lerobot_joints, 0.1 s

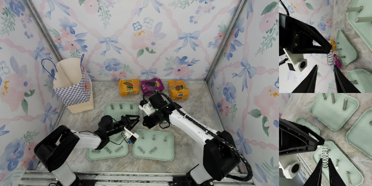R joints 30 87 68 -45 -20 0, 283 -75 150, 17 51 -84, 59 -74 -33, 16. L joints -38 100 35 59 26 98, 309 -30 155, 43 -90 -10, 2 12 -99, 41. Camera -103 -56 878, 64 1 -76, -3 -100 -3
{"right_j1.pos": 29.6, "right_j2.pos": 87.5, "right_j3.pos": 68.1, "right_j4.pos": -45.1, "right_j5.pos": -20.3, "right_j6.pos": -0.3, "right_grip.pos": 17, "left_j1.pos": -37.9, "left_j2.pos": 100.4, "left_j3.pos": 35.4, "left_j4.pos": 58.8, "left_j5.pos": 26.0, "left_j6.pos": 97.8, "left_grip.pos": 44}

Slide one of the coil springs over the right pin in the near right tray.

{"right_j1.pos": 30.1, "right_j2.pos": 87.7, "right_j3.pos": 68.9, "right_j4.pos": -43.8, "right_j5.pos": -19.7, "right_j6.pos": 0.0, "right_grip.pos": 0, "left_j1.pos": -38.9, "left_j2.pos": 102.7, "left_j3.pos": 37.1, "left_j4.pos": 58.5, "left_j5.pos": 24.5, "left_j6.pos": 97.0, "left_grip.pos": 45}
